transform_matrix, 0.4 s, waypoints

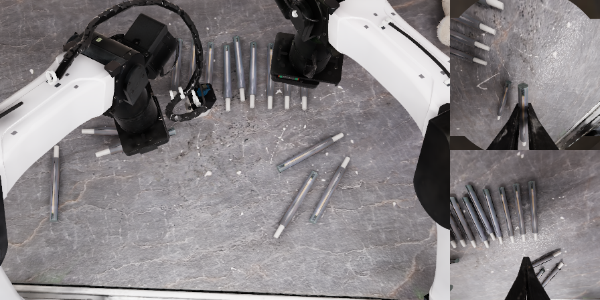R 389 -114 92, 9 1 -100, -18 -98 -3, 0. L 299 127 76, 1 -7 -100, -95 -32 2, 13. Camera 6 13 838, 33 -1 -94, -2 -100 0
right matrix: 0.980 -0.175 0.094 0.389 -0.178 -0.984 0.015 -0.114 0.090 -0.031 -0.995 0.092; gripper: 0.000
left matrix: 0.316 -0.949 0.005 0.299 -0.946 -0.315 -0.074 0.127 0.072 0.018 -0.997 0.076; gripper: 0.013

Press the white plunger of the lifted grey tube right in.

right matrix: 0.802 -0.432 0.413 0.326 -0.499 -0.864 0.064 -0.064 0.329 -0.257 -0.908 0.093
left matrix: 0.945 -0.326 0.011 0.320 -0.325 -0.946 -0.009 0.115 0.013 0.005 -1.000 0.079; gripper: 0.000
